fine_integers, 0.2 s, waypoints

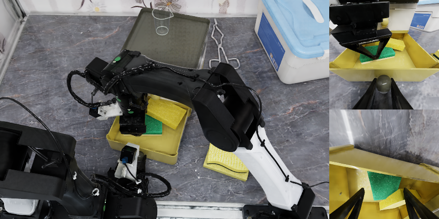R 254 73 54, 9 -6 -99, 100 3 9, 80. L 148 65 32, 92 -23 -32, -24 -97 -1, 29. Camera -146 -26 773, 52 3 -85, 4 -100 -1
25410,7326,5435,21135,21765,219,7951,14777,6535,3213,24282,-3121,17478,2901

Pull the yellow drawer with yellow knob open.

26196,8317,4083,21100,21802,830,7963,14762,6517,3170,24142,-3076,17561,2365
